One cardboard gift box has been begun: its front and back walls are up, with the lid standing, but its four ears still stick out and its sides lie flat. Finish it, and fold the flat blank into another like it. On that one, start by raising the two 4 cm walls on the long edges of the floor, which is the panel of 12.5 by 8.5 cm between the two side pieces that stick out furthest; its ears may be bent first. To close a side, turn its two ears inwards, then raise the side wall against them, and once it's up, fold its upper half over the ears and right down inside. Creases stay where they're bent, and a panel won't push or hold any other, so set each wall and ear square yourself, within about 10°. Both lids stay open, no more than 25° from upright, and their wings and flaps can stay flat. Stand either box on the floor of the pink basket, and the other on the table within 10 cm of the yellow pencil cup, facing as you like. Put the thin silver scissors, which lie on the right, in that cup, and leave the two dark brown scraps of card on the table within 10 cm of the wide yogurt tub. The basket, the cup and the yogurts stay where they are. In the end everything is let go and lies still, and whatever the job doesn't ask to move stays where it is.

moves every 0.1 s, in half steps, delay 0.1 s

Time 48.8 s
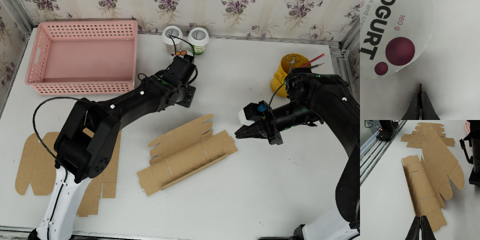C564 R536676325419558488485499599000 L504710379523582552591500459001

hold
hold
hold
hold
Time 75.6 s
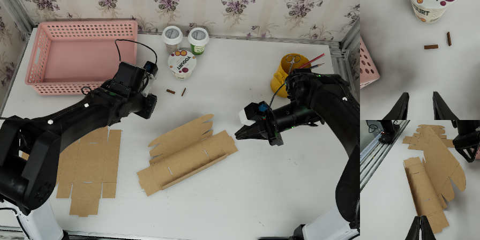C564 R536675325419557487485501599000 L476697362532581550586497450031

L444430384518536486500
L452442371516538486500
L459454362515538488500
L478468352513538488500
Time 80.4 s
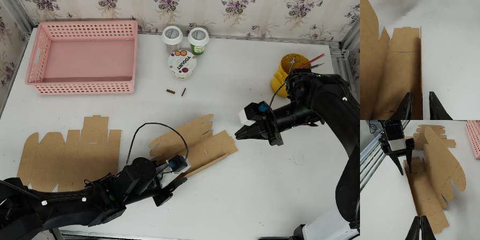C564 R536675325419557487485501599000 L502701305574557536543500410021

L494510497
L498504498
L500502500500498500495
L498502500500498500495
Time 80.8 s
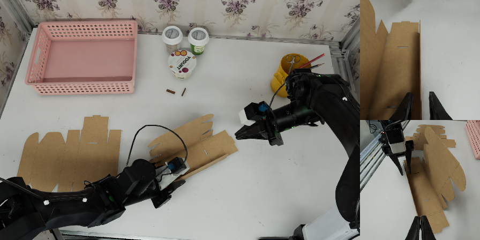C564 R536675325419557487485501599000 L501702305573559535543500410019

L500502500500500500492
L500500500500500500493
L500498502502500500494
L500498502502500498495
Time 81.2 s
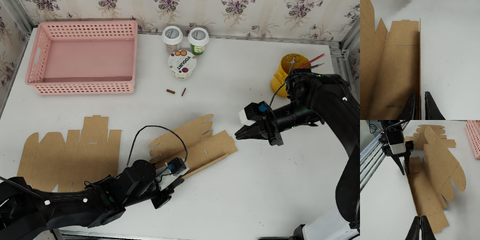C564 R536675325419557487485501599000 L501703304573559535544500410008

L500498502502500498495
hold
hold
hold
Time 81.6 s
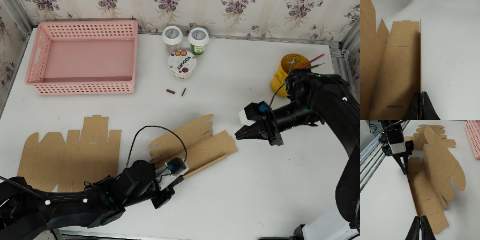C564 R536675325419557487485501599000 L501703305573558536544500410001

hold
L500498500500500500506
L500496500
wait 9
L502496500
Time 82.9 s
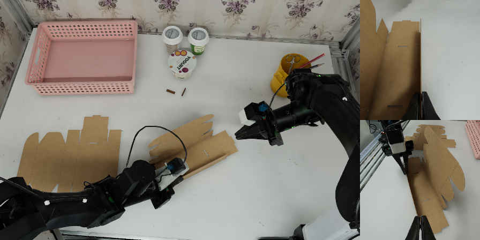C564 R536675325419557487485501599000 L501703304573559536544500410002

L502496502
L502496502
L502496502
L504496502
L504498502
L502496502
L502498502
L502498502
L502498502
L502498502
hold
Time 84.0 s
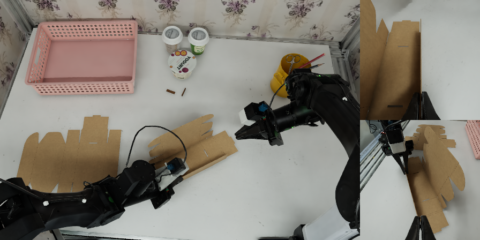C564 R536675325419557487485501599000 L501703304573559535544500410002

hold
hold
R496500497500504500500 L494498503500510500500
R491500493500508500500 L486498504500518500500
R487500490500512500500 L475500507500536500500
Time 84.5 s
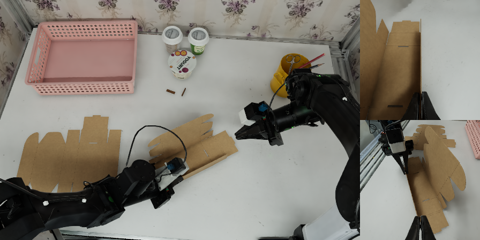C564 R536676324419557488487502599000 L500702306573559535543499410002

R485494490504514500500 L466500502500552500500
R481488492506514501500 L463498496500564500500
R479490492504514502500 L466500486500574500500
R479492494504516502500 L475504475498570500500
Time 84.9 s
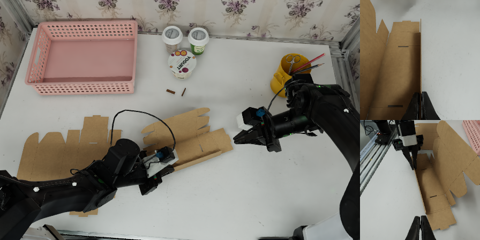C564 R535676322419558493493502600000 L493700313579558522526501404002

R479492496504516502500 L480512464496564500500
R484490500504512503500 L486520453492548501500
R489490507504508503500 L492520451490534499500
R493492509504504502500 L495516456490522499500
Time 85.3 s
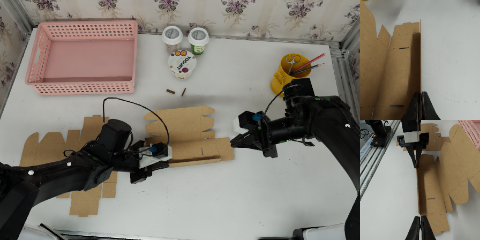C564 R533676320419558497498503600000 L491700313581558508507503400002

R495494505 L498514464488516499500
R494494503 L496512470488512499500
R494494503 L497512474490510499500
R494494501 L498510480490506499500
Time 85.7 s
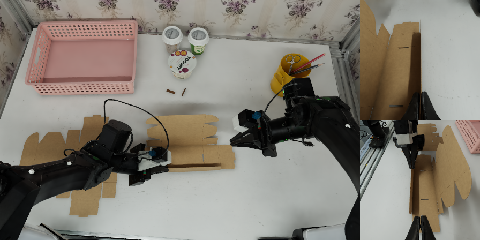C564 R533676321419558498500503600000 L491701310581558502501502400002

R496496500 L498506486494504499500
L497504492
L498504496
L498504498
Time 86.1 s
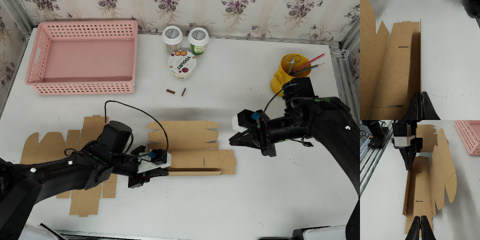C564 R532675321418558499500501600000 L491701308582557498498499400002

L498504498
hold
hold
hold
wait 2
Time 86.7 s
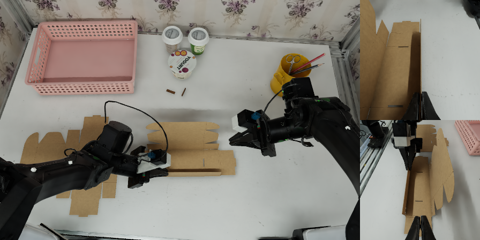C564 R532675321418558499500501600000 L491702308582557498498498400002

hold
hold
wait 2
R468498506
R435496512
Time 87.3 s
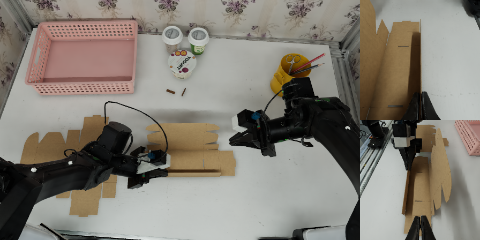C564 R531675321418558499500502600000 L491702308582557498498498400002

R416494520
R420492534502506500500
R446494551502512500500
R462494565502512498500
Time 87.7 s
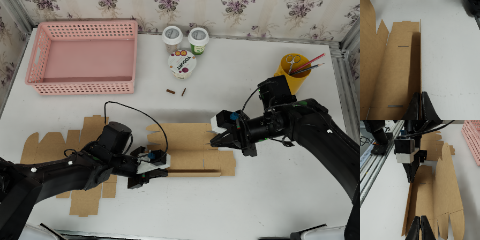C564 R518674320417556494495503600000 L491702308582557498498498400002

R481498575503512496500
R491498578505508495500
R499502573505506495500
R503506572505506495500
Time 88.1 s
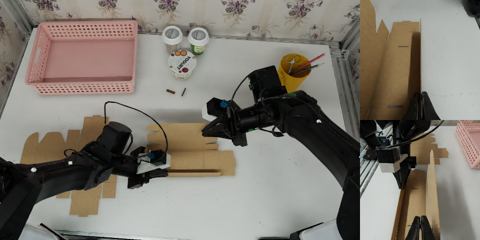C564 R514673329417556496498503600000 L491702308582557498498498400002

R506508552503504496500
R508508535503504496500
R535504492503504496500
R561502458505502495500
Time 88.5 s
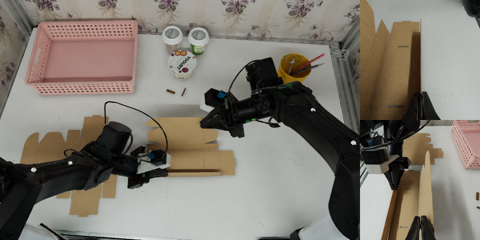C564 R514674332417556497498504600000 L491702308582557498498499400002

R582500460503502496500
R585494473506500497500
R574504495506498499500
R566518498
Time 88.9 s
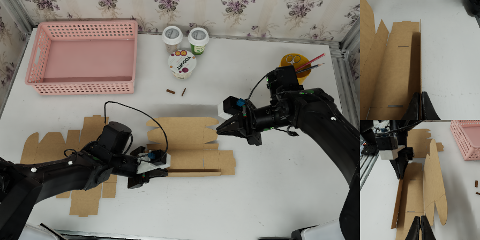C564 R528674328418557500502503600000 L491702308582557498498499400002

R549540504503494506500
R535564510499494512500
R525616521499494522500
R518652530502496530500
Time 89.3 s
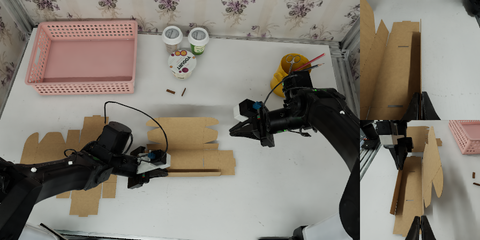C564 R534680329416554499501503600000 L491702308582557498498499400002

R513650537508498529500
R509626539514498529500
R504566536521498520500
R504526530520500512500
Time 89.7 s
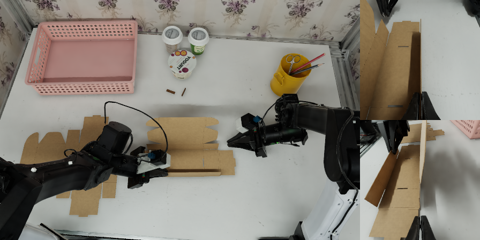C564 R535704331410543496500509600000 L491702308582557498498499400002

R503500524517500506500
R504496518511500505500
R506498513506500501500
R505500511
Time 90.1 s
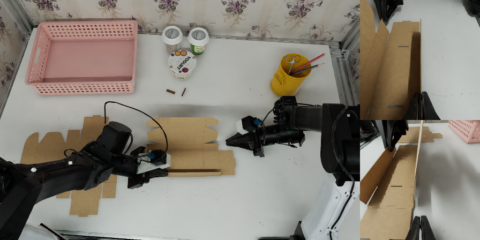C564 R535705333408539498499502600000 L491702308582557498499499400002

R505502507
R504504502
R502506500
R502506500
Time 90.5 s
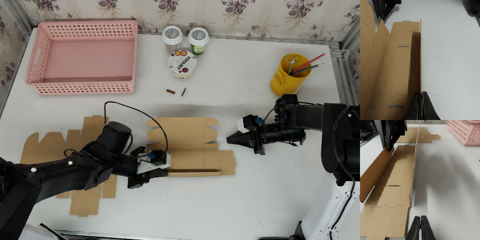C564 R536705334408539499499500600000 L491702308582557498499499400002

R500504498
hold
hold
hold
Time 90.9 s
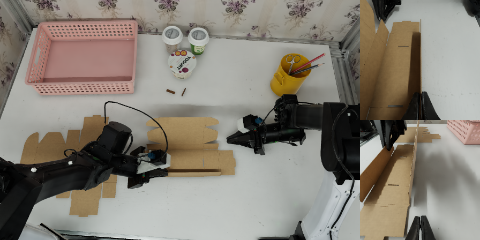C564 R536705334408539499499500600000 L491702308582557498499499400002

R494504497498502500500
R487508495
R467508496
R451506498
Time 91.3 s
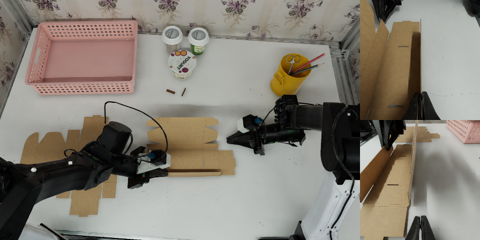C564 R535706334408539500501502600000 L491702308582557498499499400002

R445498499
R454490504506502501500
R472482489508504501500
R482480468508504501500
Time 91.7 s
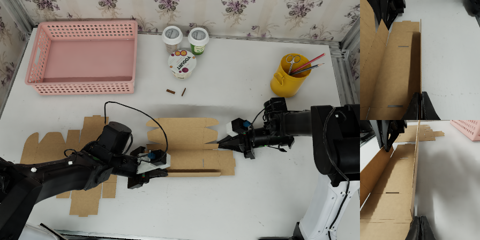C564 R528708332408539498500504600000 L491702308582558498499498400002

R473482457508502501500
R461484458510502501500
R450484474510502501500
R448484490512504501500
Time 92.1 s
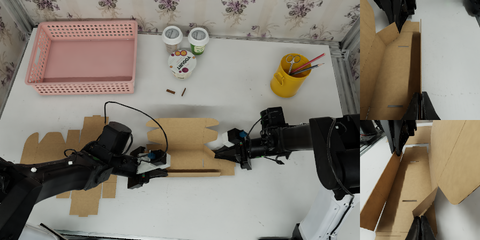C564 R523708321408539496499507600000 L491702308582558498499498400002

R461484509514506498500
R476486517514506498500
R488486520514506498500
R494488517512506499500
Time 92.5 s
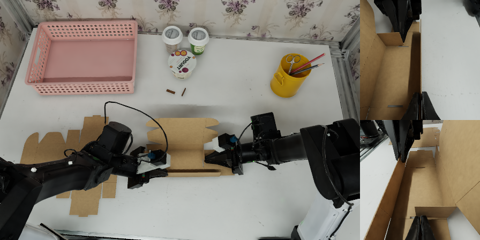C564 R519707320408539497499507600000 L491702308582558498499498400002

R518490512512504499500
R539490509512502499500
R564484496510502499500
R577474487512500499500
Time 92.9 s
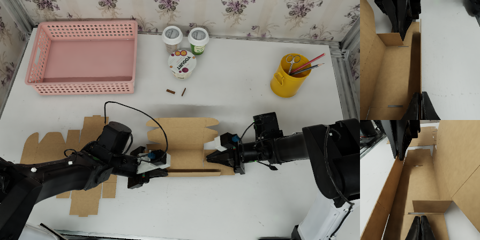C564 R522708321408539499502507600000 L491702308582558498499499400002

R571468473512496501500
R547476442510492501500
R528486416506490501500
R515494406506492501500
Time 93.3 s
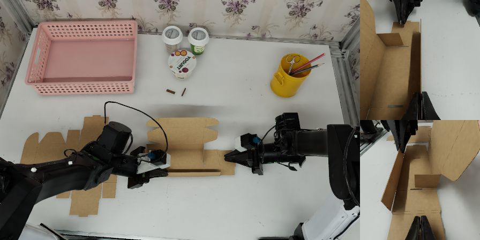C564 R534705319408540503505503600000 L491702308582558498499499400002

R503500411504494502500
R497504426506496503500
R477502459508498503500
R458498483510498501500
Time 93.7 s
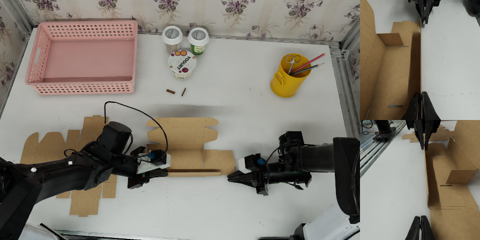C564 R534706304408539499502506600000 L491702308582558498499499400002

R453494508512500501500
R457490523510502501500
R474492550508506501500
R484494564508506501500
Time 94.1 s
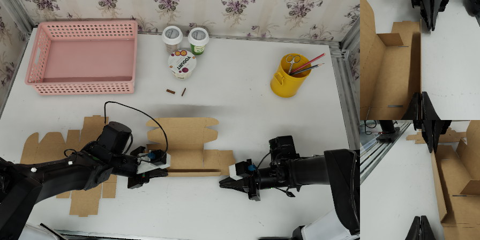C564 R528706302408539497499505600000 L491702308582558498499499400002

R478496571508504499500
R466498569508502499500
R454498550508502499500
R451500540506504497500
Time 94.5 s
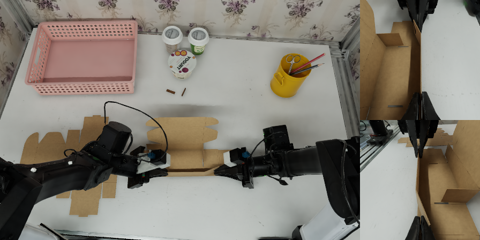C564 R524706311408538498500504600000 L491702308582558498499499400002

R464498535508506497500
R476496533508506497500
R488496530510506499500
R493496523510504499500
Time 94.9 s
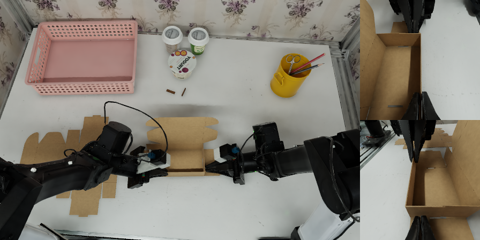C564 R519706314408538498500505600000 L491702308582558498499499400002

R512498517508504499500
R532498514508502497500
R552496516508502485500
R562494515507500477500
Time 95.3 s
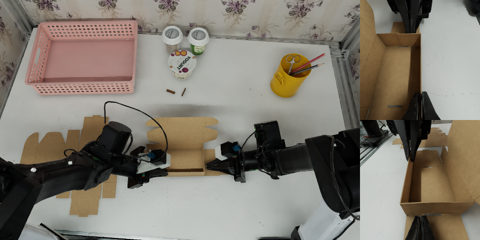C564 R521707315408539499502505600000 L491702308582558498499499400002

R557492505507496471500
R542496495507494475500
R537502489503494475530
R535504492503496475530
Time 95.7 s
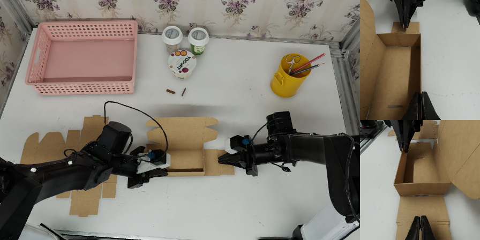C564 R529705318412547500502504600005 L491702308582558498499499400002

R534502500505496477520
R531498506508498479500
R527498505508498481500
R525498505508498483500
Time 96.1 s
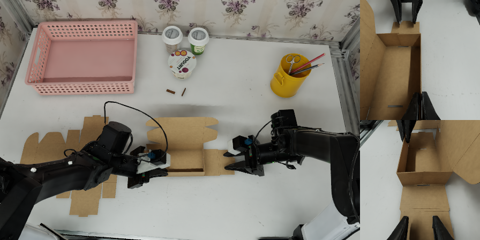C564 R533706318416554499501505600030 L491702308582558498499499400002

R519496506508498487500
R519496508508498485540
R521496506508498483540
R519496506508498485539
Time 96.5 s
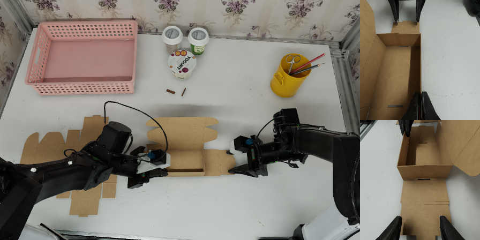C564 R535706318419558498501505600058 L491702308582558498499499400002

R513494506509500489519
R509496507509500491510
R507494507509500493500
R507496507507500495500
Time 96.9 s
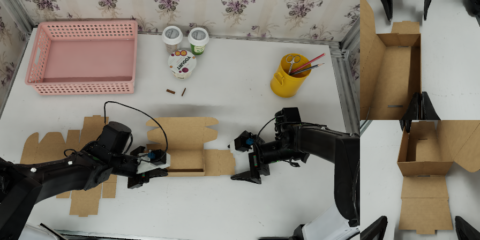C564 R537706318421561498501505600086 L491702308582557498499499400002

R505496507507500495500
R505496505507500495500
R502496504506500497500
R502500502
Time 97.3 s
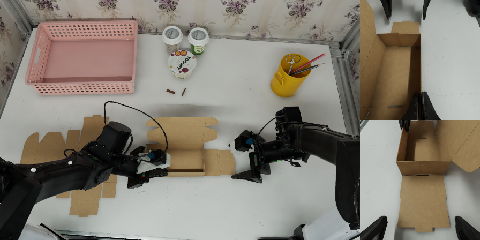C564 R537705318422562499501502600086 L491702308582557498499499400002

hold
hold
hold
hold
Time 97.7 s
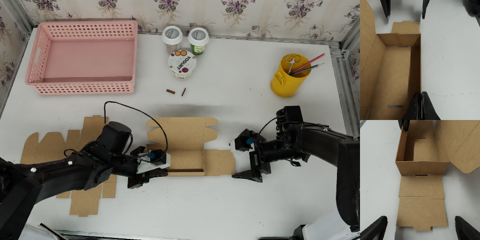C564 R538705319422563500501500600086 L491702308582557498499499400002

hold
R500504496
hold
hold
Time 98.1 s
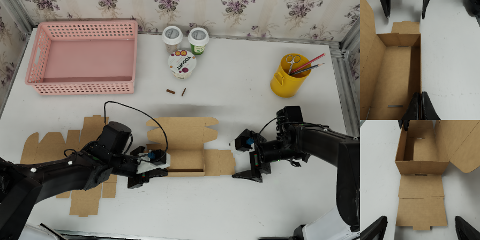C564 R538705319422563501501500600086 L491702308582557498499499400002

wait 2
R498510498
R498518496498498500500
R496522497
R496516498
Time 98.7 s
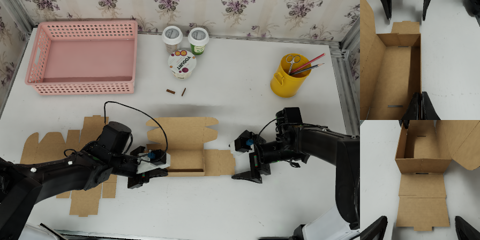C564 R538707318422563499501502600086 L491702308582557498499499400002

R496514502
R498514504
R498518504
R498516502
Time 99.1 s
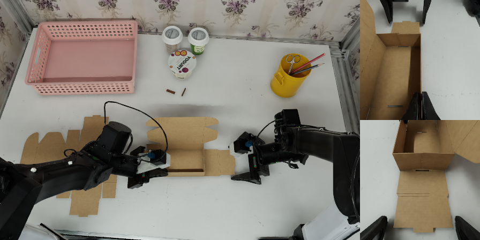C564 R538709318422563500501501600086 L491702308582557498499499400002

R496510502
R498508498
R500508496
R500508496
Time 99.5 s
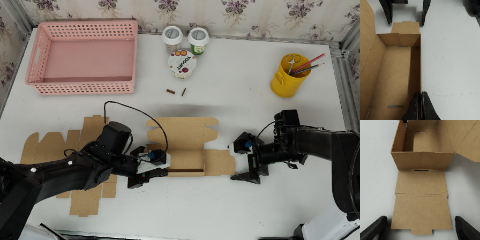C564 R537710319421562500500500600086 L491702308582557498499499400002

R500508496
R502508496
R502508496
R502508496
R502506496498498496495
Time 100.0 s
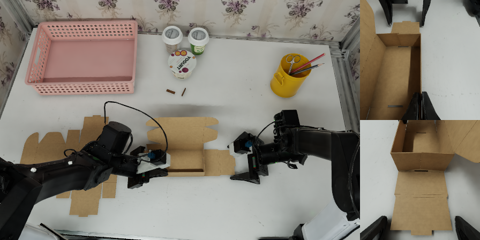C564 R537710319421561500500500600086 L491702308582557498499499400002

R500502498498498496495
R502502498498498496491
R502502500499498494491
R500494500498498484491
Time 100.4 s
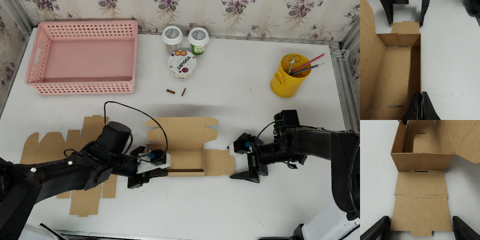C564 R537710319421561500500500600079 L491702308582557498499498400002

R500484500499500472491
R494470501499500458495
R492456499498500448495
R486446500497502446495
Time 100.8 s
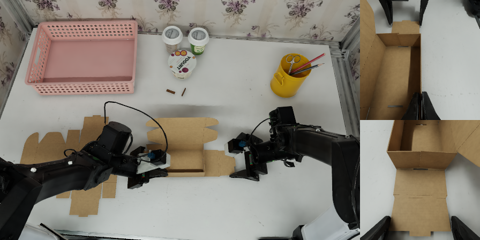C564 R537709319431572500499500600076 L491702308582557498499498400002

R480440498498502448506
R477444497497504456500
R475448497498504464500 L500498504
R479458494496504482500 L500498504
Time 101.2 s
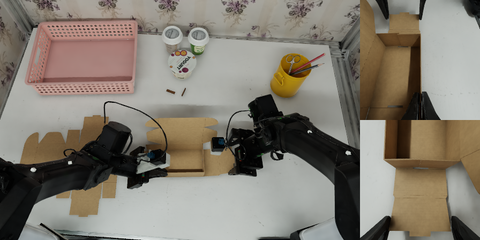C564 R535704319457590499498500600076 L490702308582558498499498400002

R481466494496504497500 L500498504
R483470494497504506500 L502498504
R484470498499504508500 L502498504
R484470498499504508500 L500498504
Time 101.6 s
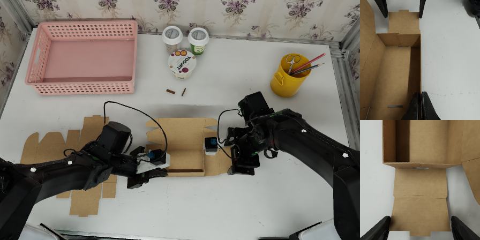C564 R535703319465594499498500600076 L490702308582558498499497400002

R484470498497504508500 L500498504
R484472498497504510500 L500498504
R486478498499504510500 L502498504
R490488497499504508500 L502498504
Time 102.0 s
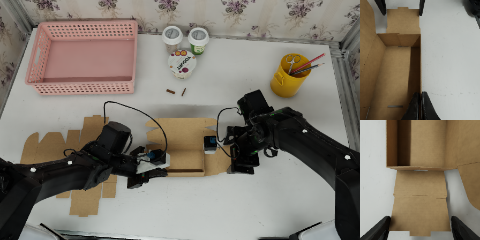C564 R534701319464593499498500600076 L490702308582558498499498400002

R494496499 L502498504
L500498504
R502504500 L500498504
R502504500 L500498504
